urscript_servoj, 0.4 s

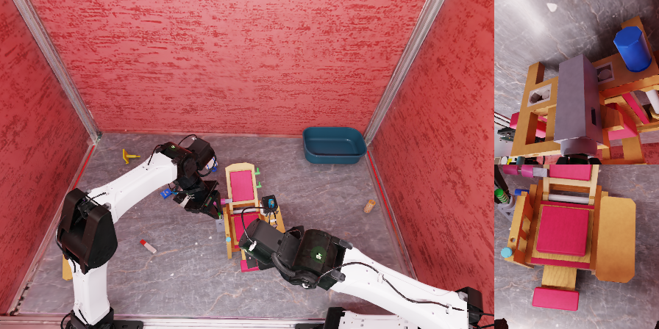R joints 66 64 67 -68 30 43, 174 -123 227, 61 13 -78, 26 -97 4, 87. L joints -32 114 100 -70 30 -102, 294 20 136, -19 -47 -86, 93 -37 0, 11. Camera -117 -55 872, 63 -1 -78, 1 -100 2
servoj([1.1543, 1.1085, 1.1758, -1.1909, 0.5154, 0.7577]) # right
rq_move(4) # right
servoj([-0.5538, 1.9865, 1.7414, -1.2210, 0.5210, -1.7766]) # left
rq_move(225) # left

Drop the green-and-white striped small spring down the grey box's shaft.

rq_move(0) # right
servoj([-0.5545, 1.9931, 1.7539, -1.2272, 0.5206, -1.7774]) # left
rq_move(248) # left
